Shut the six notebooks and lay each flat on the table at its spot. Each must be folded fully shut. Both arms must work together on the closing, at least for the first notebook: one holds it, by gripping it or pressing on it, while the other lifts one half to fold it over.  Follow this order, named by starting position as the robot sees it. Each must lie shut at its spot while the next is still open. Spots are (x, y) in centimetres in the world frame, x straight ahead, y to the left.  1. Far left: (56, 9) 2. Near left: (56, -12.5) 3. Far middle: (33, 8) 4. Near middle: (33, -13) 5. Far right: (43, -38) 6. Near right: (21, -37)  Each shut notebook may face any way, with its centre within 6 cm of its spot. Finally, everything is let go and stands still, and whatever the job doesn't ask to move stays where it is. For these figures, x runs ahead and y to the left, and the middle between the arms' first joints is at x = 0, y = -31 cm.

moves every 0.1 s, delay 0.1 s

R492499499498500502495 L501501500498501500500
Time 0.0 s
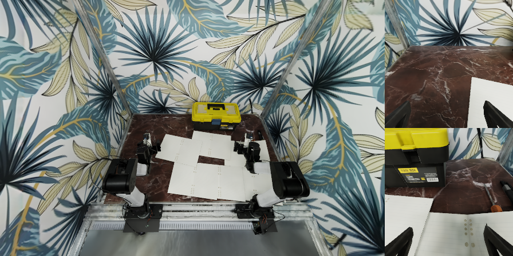C551 R587701386501542591600505497095 L432696388496527596600501504095

R485498498496499504495 L501501500496501500500
R462496494489498509483 L503503501490503500494
R445490493485499513486 L504500502485505501494
R429488491481499517476 L506499504481508501491
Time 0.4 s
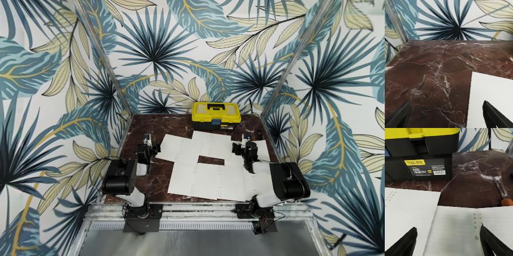C551 R579702385496548587600509500081 L432698387497534594600501503091

R426497486475501519483 L507504502477509501494
R427511480470503520474 L508515497472510501491
R428519477467503519483 L509521493469510501494
R428527476466503519475 L509520491469511501491
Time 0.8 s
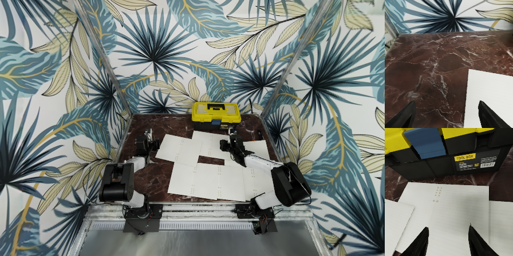C551 R548697383477563574595531503045 L434697390503553585600502495078

R427528476466503519483 L508520490469511500494
R423526476467502520474 L508523489468511500491
R420524478469501521483 L508524487467511500494
R428522480472501519484 L509522486467511500491
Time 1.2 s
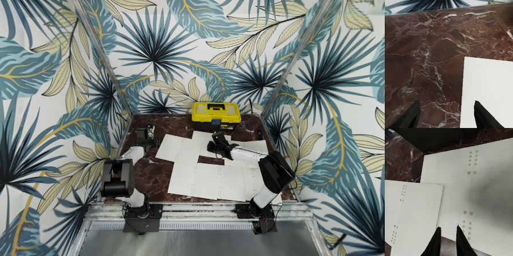C551 R522705378463577552588547493014 L435700392509573567599501485067

R436520481474501517492 L509520485468510500494
R456513486481501513491 L510519484468510500491
R471506490487501509500 L510518482468511499494
R486501493492501505500 L510517482468511499491
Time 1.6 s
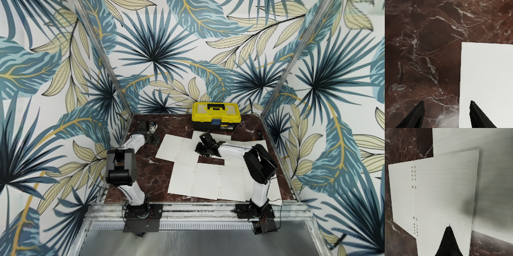C551 R508710375453580538581556483000 L436703393512587548598498479058

R491499496495501503500 L511516481468511499494
R493500497497500502500 L512515480468511499491
R495501497 L513514478468511499494
R495501497 L512512477470510498493
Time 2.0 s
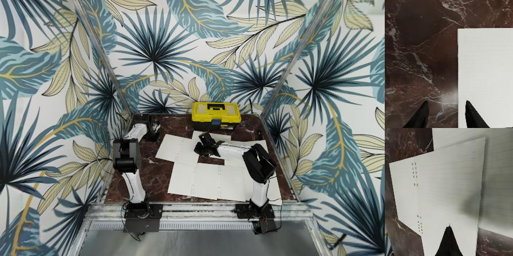C551 R506710374451580535579558479000 L438708394514597519595492471045

R495501498 L511509476472509498495
R496501498 L508505476478507498500
R497500499 L507502477483505498500
L506500478488503498500
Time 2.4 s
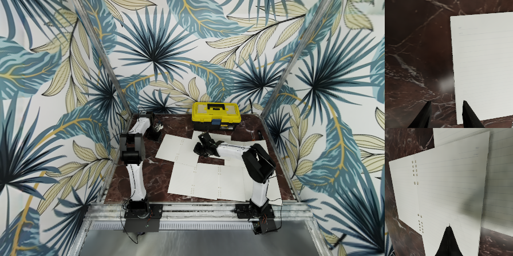C551 R505710373450580534579558479000 L439711392514599501593487467041

L506499484491502498500
L506500487493502498500
L506500490494502498500
L505500491495501498500
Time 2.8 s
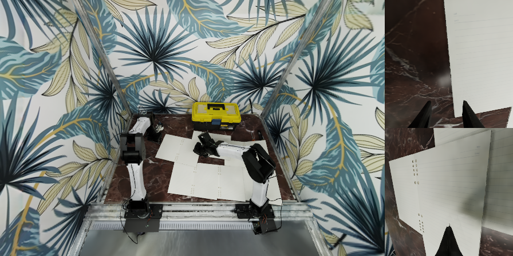C551 R505710373450580534579558479000 L440710390515599497593485466041

L503500494496501499500
L501500496
hold
hold
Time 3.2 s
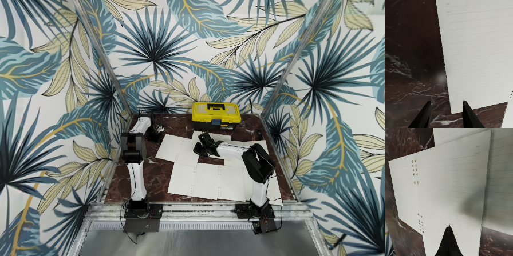C551 R505710373450580534579558479000 L440710388516599493593483466041

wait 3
R498501500 L501502500
R496502500 L502503498
R492506500502499501500 L503507496
R489508500503499502500 L505511493
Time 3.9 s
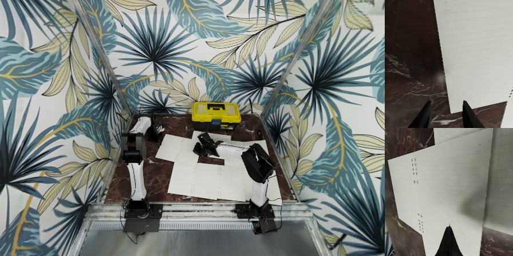C551 R504711373450580533579558479000 L441711388516598492592483466041

R490512501503500502500 L504514493501500500500
R492514501502500502500 L503513497
R498515500 L500510502504500500500
R503515499 L499508505505499500500
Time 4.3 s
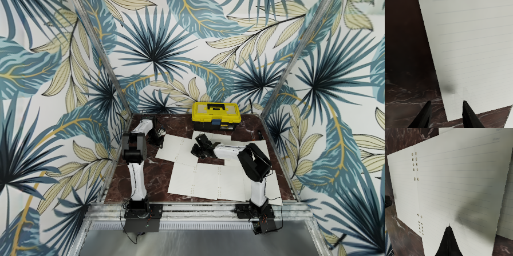C551 R500714373448579533578560481000 L442717384516598489592481465041

R504511498500501500500 L499506504504499500500
R504508499 L499506503503499500500
R503505499 L499503502
R503504499 L499503501
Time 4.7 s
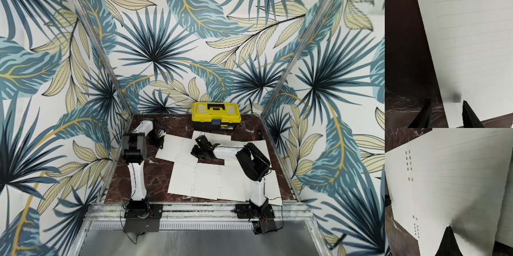C551 R500716372448579533578559481000 L442718385516598491592482465041

R503505499 L499502500
R503505499 L498502500
R503504499 L498502500
R503503500 L499502500
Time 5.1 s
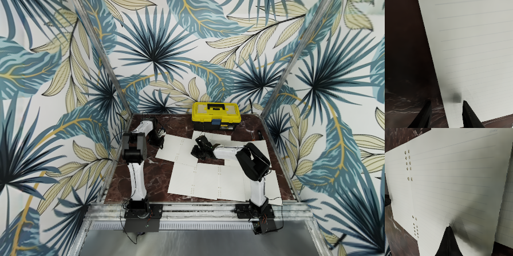C551 R501717372448579533578560481000 L442718385516598491592482465041

R502501500 L499502500
L499502500
L499502500
L499502500
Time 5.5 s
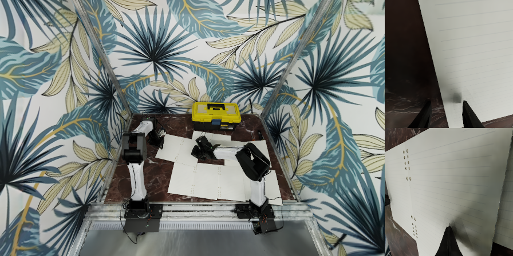C551 R501717372448578534578560481000 L442719385516598492592482465041

L499502500
L499502500
R509512492496500495500 L501502499
R516523484492500491500 L502502498
R530544467485500484500 L506502497
R544565451477500477500 L509502496499500499500
R553580440472500472500 L513502495
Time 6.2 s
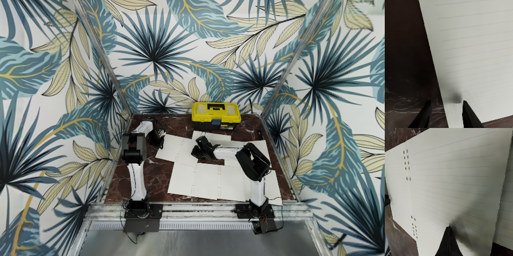C551 R501717372447578534577560481000 L443719385516599493592483465041

R563595428466500466500 L515503493498500497500
R562592430467500467500 L516502492498500496500
R562591431467500467500 L517502491497500496500
R561585432468500468500 L522502490496500493500
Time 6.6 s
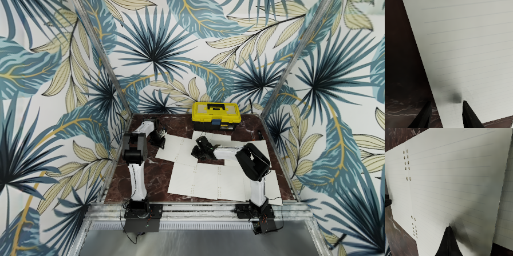C551 R501717372447578534577560481000 L445719385517598493592482464041

R561585432469499468500 L527501489496501491500
R561585431469499468500 L528500488500500488500
R561585431469499468500 L531500486505500484500
R561585432469499468500 L531500485512499480500
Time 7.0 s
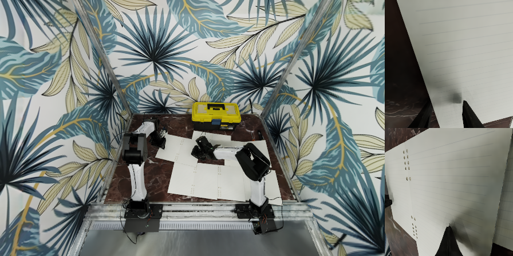C551 R501717372447578534577560481000 L446719385517599498592484464041

R561586431468499468500 L530499485516498476500
R561585432468499468500 L530499484519498474500
R561585432469499468500 L530499484519498473500
R561585431469499468500 L530498484514495472500
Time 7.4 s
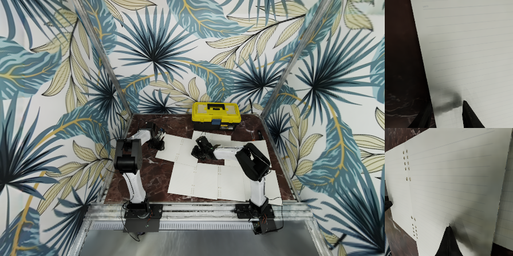C551 R501717372447578534577560481000 L446718384527593525592483464041

R561585432469499468500 L530498485509493470500
R561585432469499468500 L529495485501490467500
R561585432469499468500 L529492484495488466500
R561585432469499468500 L526481485491490468500
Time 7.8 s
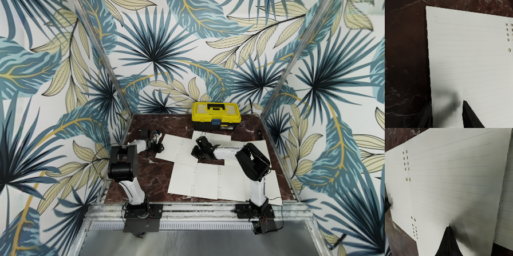C551 R501717372447578534577560481000 L446717384539582542592470473041

R561585432469499468500 L523471485490493472500
R561585432469499468500 L524458486493497475500
R561585432469499468500 L525448488496500478500
R561585432469499468500 L531443490499503482500
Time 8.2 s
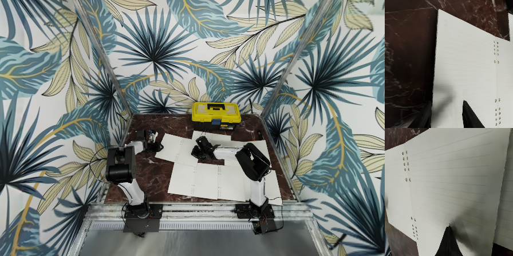C551 R501717372447578534577560481000 L446712384545577544589457484041

R561585432469499468500 L536443491502504485500
R561585432469499468500 L543450490503504494491
R561585432469499468500 L544453492506502502491
R561585432469499468500 L545460494509500516490
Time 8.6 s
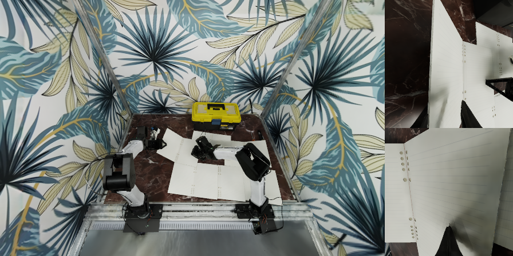C551 R501717372447578534577560481000 L459697379555572542583449479032

R561585432469499468500 L543467496511497528494
R561585432469499468500 L539476498513495537492
R561585432469499468500 L532481500515492541494
R561585432469499468500 L518487503516490541493
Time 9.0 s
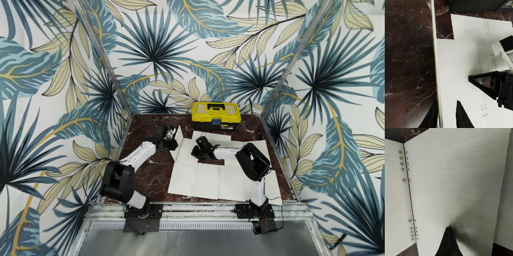C551 R501717372447578534577560481000 L480691373537581545591477466022

R561585432469499468500 L509491507516488539500
R561585432469499468500 L498496510514488532500
R561585432469499468500 L492496511512488526500
R561585432469499468500 L487491512510490517500
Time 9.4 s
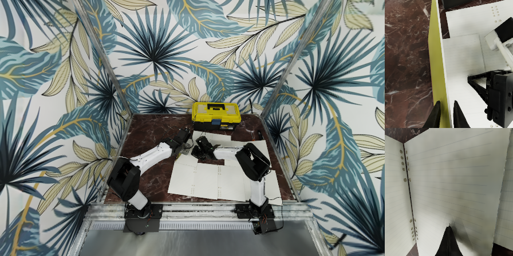C551 R501717372447578534577560481000 L487693371509584553593511466018

R561585432469499468500 L488486513509491510500
R561585432469499468500 L490485512508493505500
R561585432469499468500 L494486510507495502500
R561585432469499468500 L497487509506496501500
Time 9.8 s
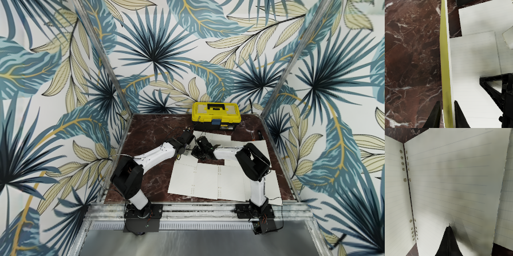C551 R501717372447578534577560481000 L485693372500583556594519471018

R561585432469499468500 L498488509506496501500
R561585432469499468500 L499488508505497500500
R561585432469499468500 L499492506504498500500
R561585432469499468500 L499496503
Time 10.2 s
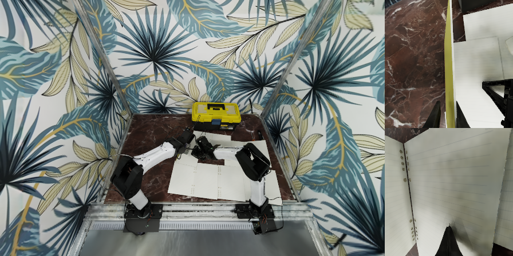C551 R501717372447578534577560481000 L484690374498580560594522474018

R561585432469499468500 L500498502
R561585432469499468500 L501498501
R561585432469499468500 L501499501
R561585432469499468500 L501499501
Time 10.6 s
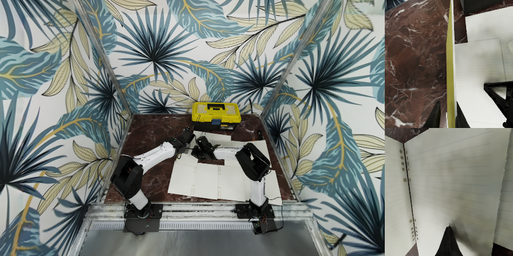C551 R501717372447578534577560481000 L484690374497580560594522475018

R561585432469499468500 L501499501
R561585432469499468500
R561585432469499468500
R561585432469499468500
R561585432469499468500
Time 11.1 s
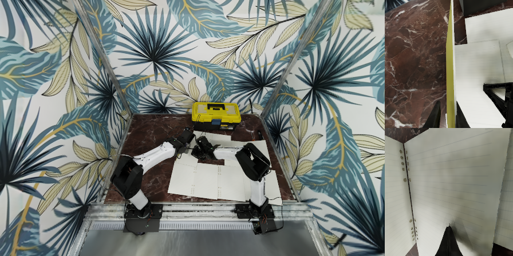C551 R501717372447578534577560481000 L484690375497579561594522475018

R556578437471500470500 L500500499499500500482
R552571442474500472500 L500500499499500500482
R539553457480500479500 L500500499499500500495
R527538470486500485500 L502501498
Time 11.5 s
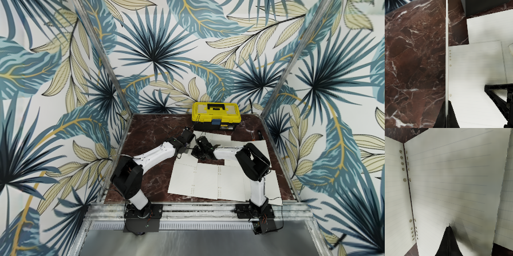C551 R501717372447578534577560481000 L483690375496579561594523476002

R515519483492500490500 L502501498
R505502494497500496500 L502501498
R502491497499500497500 L492497503
R499479501500500499500 L482494508499499500499
R500478500 L463487518499498502499
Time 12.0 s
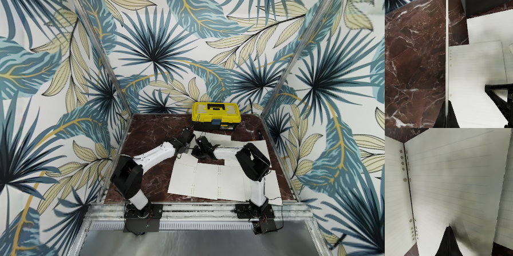C551 R501717372448578534578560481000 L483689375497579561595522476002

R500477500 L446482526500496504499
R499478501 L434481532502495507499
R497478503 L431482532503496509499
R496479504503500501500 L434487533503497510499
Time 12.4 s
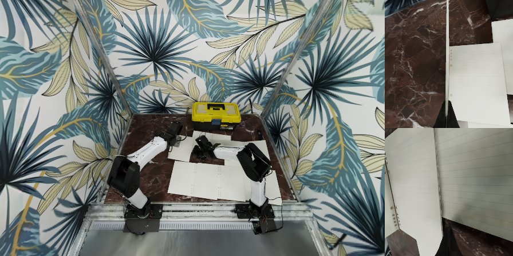C551 R502716371450581531579557479000 L463686385490580559596524483002

R495478505504500502500 L436490535503498510499
R494478506504500502500 L436494539503498510499
R494478505504500503500 L436499542503498510499
R494480505504500503500 L435501543503498509499
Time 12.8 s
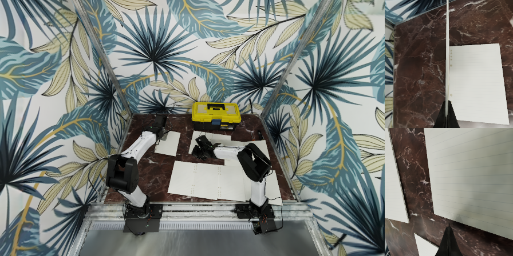C551 R502714371450581532579557479000 L441685395480579558594531489002

R496487502503500502500 L435499543503498507499
R498496500 L435499543503498505499
L436500543504498504499
R500502500 L441506540503498503499
